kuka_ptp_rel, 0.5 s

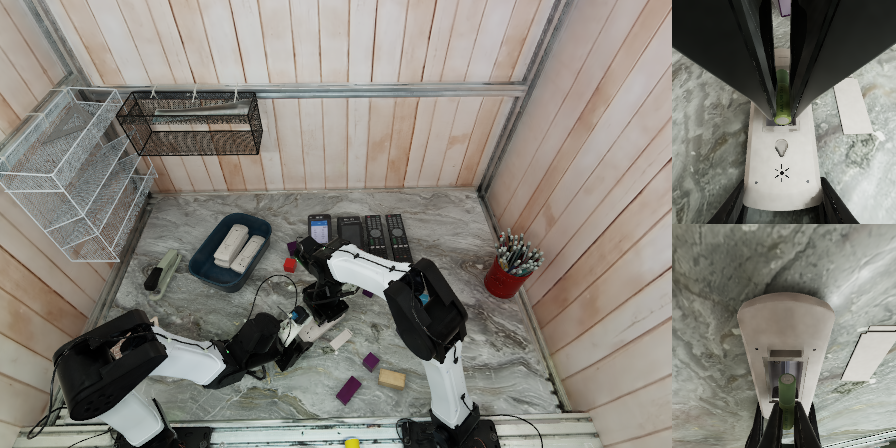R joints 41 115 84 -57 -13 92, 263 -28 43, -13 19 -97, -77 -63 -2, 9. L joints -51 95 24 32 0 0, 228 17 13, 48 -61 -63, -79 -61 0, 49. Camera -138 -68 891, 64 -1 -77, -2 -100 -1

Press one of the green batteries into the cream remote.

R: PTP_REL {A1 -0.05, A2 1.10, A3 0.45, A4 -0.65, A5 -0.32, A6 -0.08}
R: GRIP(4.0)
L: GRIP(41.7)
